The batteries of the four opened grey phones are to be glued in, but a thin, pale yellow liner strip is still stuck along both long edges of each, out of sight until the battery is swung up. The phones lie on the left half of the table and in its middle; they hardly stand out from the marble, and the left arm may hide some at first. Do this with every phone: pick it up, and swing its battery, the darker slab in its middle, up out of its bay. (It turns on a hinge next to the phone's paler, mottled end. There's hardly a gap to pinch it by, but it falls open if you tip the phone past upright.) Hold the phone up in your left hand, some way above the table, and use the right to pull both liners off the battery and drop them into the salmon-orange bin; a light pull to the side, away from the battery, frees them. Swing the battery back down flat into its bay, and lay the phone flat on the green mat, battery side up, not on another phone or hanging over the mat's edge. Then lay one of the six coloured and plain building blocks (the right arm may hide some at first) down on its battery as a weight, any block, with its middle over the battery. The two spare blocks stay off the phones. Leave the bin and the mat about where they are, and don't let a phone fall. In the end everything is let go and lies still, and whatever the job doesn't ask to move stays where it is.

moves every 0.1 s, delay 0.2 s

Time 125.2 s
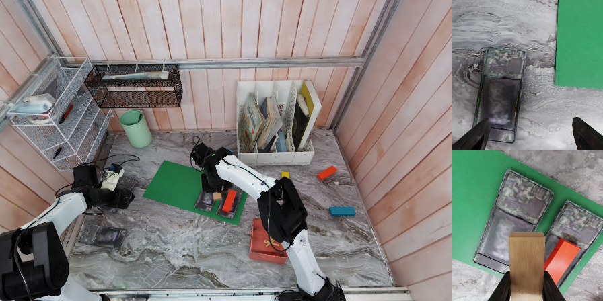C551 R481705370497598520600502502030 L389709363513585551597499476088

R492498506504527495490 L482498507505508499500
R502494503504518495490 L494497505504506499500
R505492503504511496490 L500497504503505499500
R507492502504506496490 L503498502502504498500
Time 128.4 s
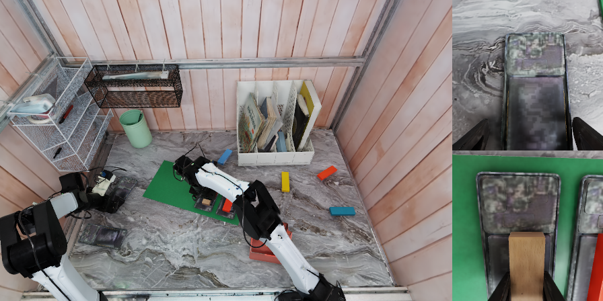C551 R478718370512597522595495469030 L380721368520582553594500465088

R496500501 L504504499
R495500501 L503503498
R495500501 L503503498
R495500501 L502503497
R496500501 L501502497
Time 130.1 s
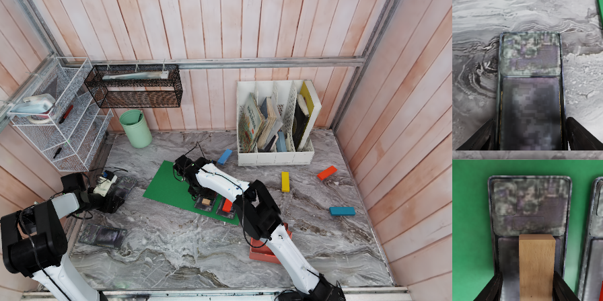C551 R476718371508597524595499469048 L381722368521582553593500464075

R502440499 L506436507504496507490
R513430495500503501500 L515419517516498515490
R526432488498506502500 L520407530529499523490
R550445477495512503518 L540419524535503528490
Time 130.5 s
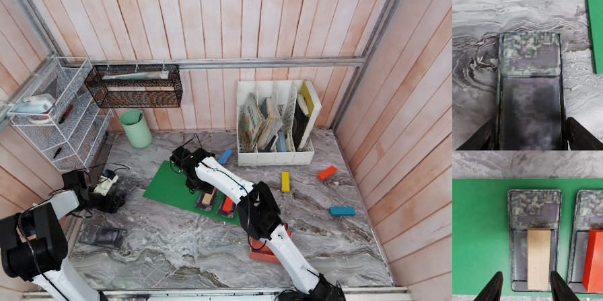C551 R474700373503596528595506469048 L385714367517585549594501465075

R561439475498517510518 L554439514536504530490
R571431478502522516509 L563453508536505531490
R568427485506525521500 L563451510539505531490
R560435488507525522500 L561440515544505530490
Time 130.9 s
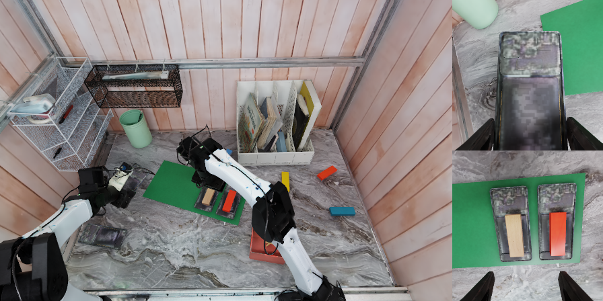C551 R491686363504598520590505457066 L406702366505574567583534456075

R556446487506523520500 L562429518549505529490
R547460487503519517500 L565425517550506527490
R540466488502516514500 L567425514550506525490
R527476490501512510500 L568432510547506524490
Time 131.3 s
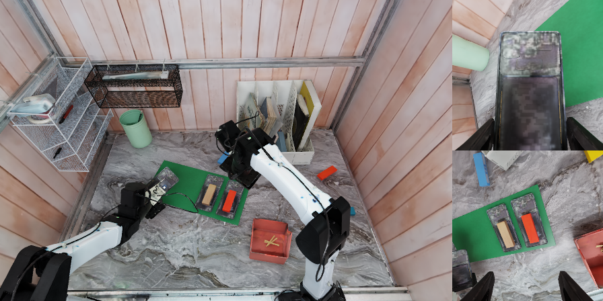C551 R511667359491596528573525437066 L433699364501554584557569455075

R518486489499509507500 L568439505545506523490
R507498489497505503500 L568444501543507523490
R500505490495503500500 L569445499542508522490
R496508491495502498500 L569446500540508518490
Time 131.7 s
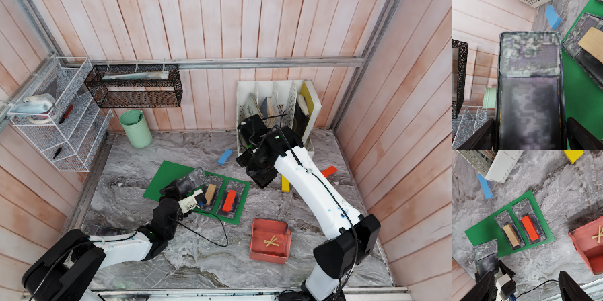C551 R517661356486594530563532429066 L460695363508527596522593472075

R494511492494502497500 L571444501538508514490
R492514493494501496500 L560445502534507508490
R492515494494501495500 L549450501530505504490
R495519498494501495500 L531455502524502499490
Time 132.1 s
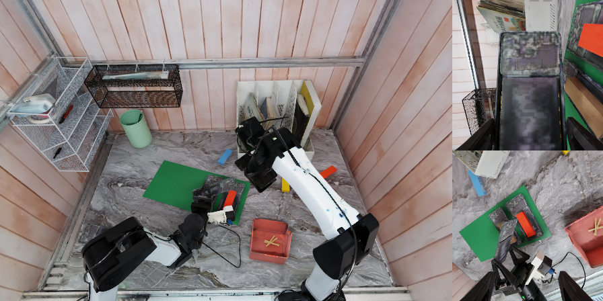C551 R515664353488596524563526427066 L486695361522507597491599495075

R498523501494501495500 L520459502519501495490
R501523504496501495500 L508461502514499492490
R502523504496501495500 L502461501512499489490
R502515504498500497500 L498463501510498488490
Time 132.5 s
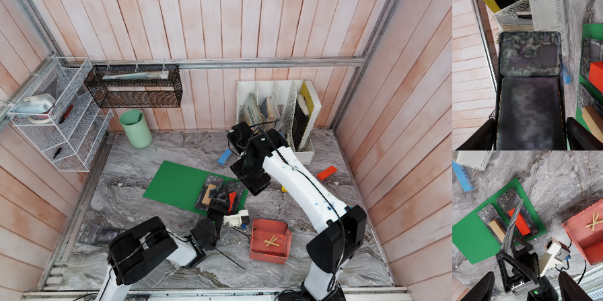C551 R513670353491598518563519425066 L495693361527497596482598508075

R502508504 L498465501509499488490
R502504504 L498467501509499488490
R503504503 L498467501508499487490
R503504503 L498469501508499488490
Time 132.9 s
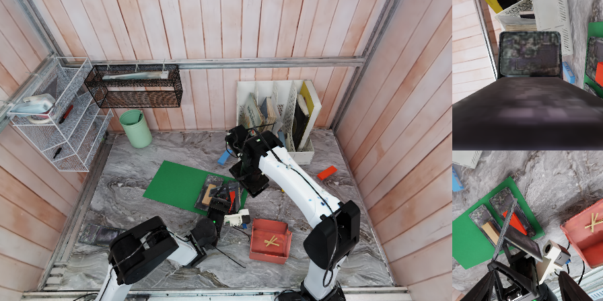C551 R513673353493599516564517425066 L495692361526495596481598510075

R503503502 L498473501507499489490
R502502502 L497478500505499491490
R502502501 L498485500503499494490
R502501501 L498490500502500496490
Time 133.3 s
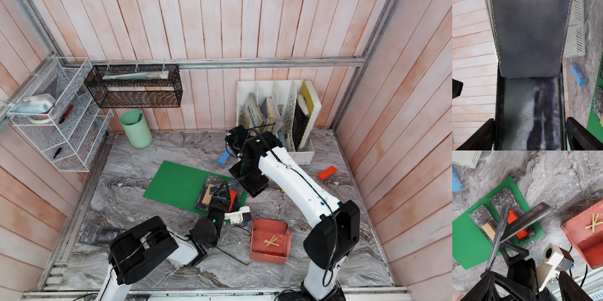C551 R513673353493599516564517425066 L495686362525488596488598515075

L499493500
L500495500
L501496499
L501497499
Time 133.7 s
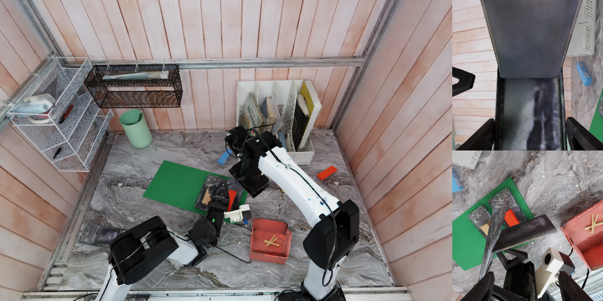C551 R513674353494599516564516425066 L494685362524486596491598516075

L501498500
L500499500
hold
L501502500
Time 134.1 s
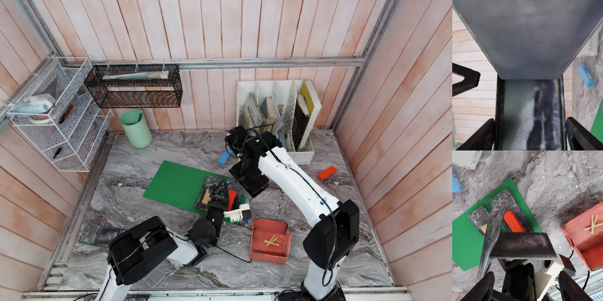C551 R513674353494599516564516425066 L494684362524485596492598517075

L501502499
L501502499
L501502499
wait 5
R499502501500504502500
R498504503501507503500 L500502500
R498506503501509504500 L500502500
R498507503501509505500 L500502500
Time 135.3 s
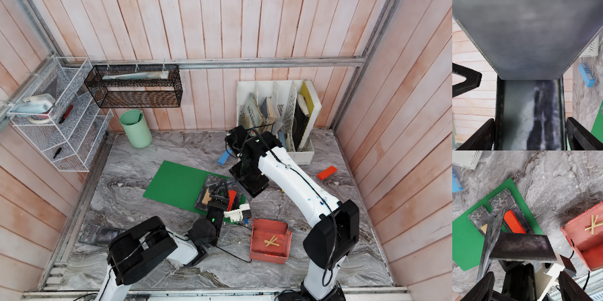C551 R513674354494598516563517424066 L495683362524485596492598517075

R498505502501507504500
R499503502501506504500
R499499501501504504500
R499498500501503503500
